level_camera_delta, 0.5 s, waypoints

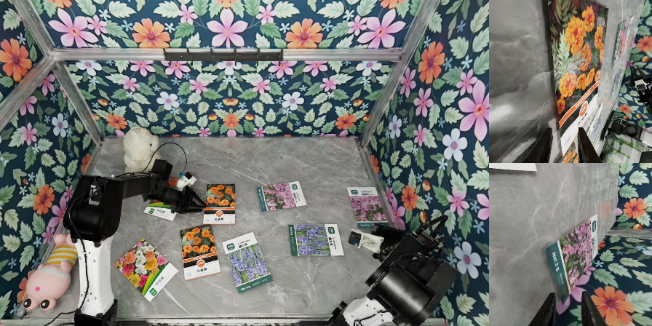R 427 837 407, 2 55 84, 14 -83 54, 27. L -152 863 506, 82 57 -2, 57 -82 -2, 27. Camera 885, 0 77 63, 100 0 0

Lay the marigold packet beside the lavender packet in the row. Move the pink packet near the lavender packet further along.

R464481496497520540501 L485445475535501500501
